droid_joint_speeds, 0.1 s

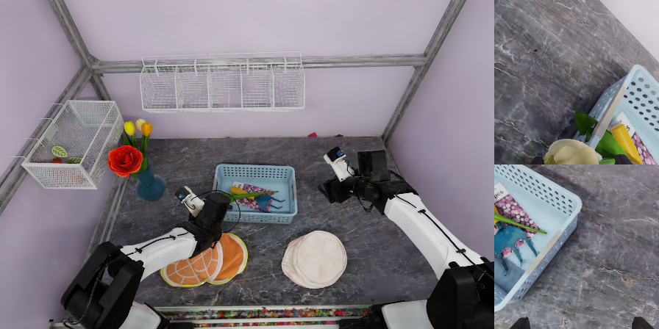R joints 7 80 63 -31 -18 -18, 381 -211 194, 61 36 -71, 51 -86 0, 64. L joints -33 85 40 4 -40 -64, 366 184 119, 83 18 -53, 48 -72 50, 46. Camera -101 49 892, 63 0 -78, -2 -100 -1

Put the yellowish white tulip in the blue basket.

[0.00, 0.00, 0.00, 0.00, 0.00, 0.00, 0.31, -0.23, -0.41, 0.00, -0.58, -0.18, -0.24, 0.44]
